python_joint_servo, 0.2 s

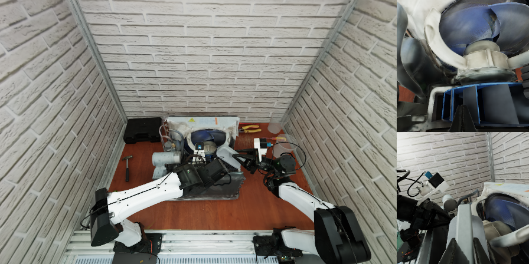R joints 9 75 32 63 -65 29, 286 -107 290, 27 95 14, 95 -23 -21, 16. L joints -63 87 80 -54 -48 -52, 266 50 244, 80 3 -59, 3 -100 -2, 0. Camera -95 53 861, 66 0 -75, 2 -100 2
right.servo_j([0.162, 1.309, 0.552, 1.095, -1.133, 0.503])
right.gripper.move(0.016)
left.servo_j([-1.093, 1.511, 1.398, -0.942, -0.832, -0.900])
left.gripper.move(0.000)

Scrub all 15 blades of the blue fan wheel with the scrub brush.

right.servo_j([0.140, 1.281, 0.578, 1.053, -1.187, 0.526])
right.gripper.move(0.000)
left.servo_j([-1.095, 1.524, 1.400, -0.938, -0.814, -0.900])
